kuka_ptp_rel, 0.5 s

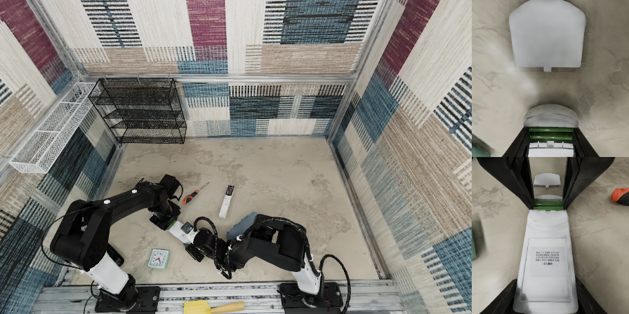R joints 70 115 44 37 12 8, 195 117 15, 48 68 -56, 82 -58 -1, 54. L joints -21 96 56 -48 0 -77, 259 206 26, 0 0 -100, 83 -56 0, 42. Camera -114 -61 890, 64 0 -77, -2 -100 -1

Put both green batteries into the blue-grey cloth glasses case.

R: PTP_REL {A1 0.08, A2 0.03, A3 -0.01, A4 0.06, A5 -0.07, A6 -0.09}
R: GRIP(36.3)
L: PTP_REL {A1 1.83, A2 -9.73, A3 -10.45, A4 11.05, A5 3.12, A6 1.79}
L: GRIP(36.0)
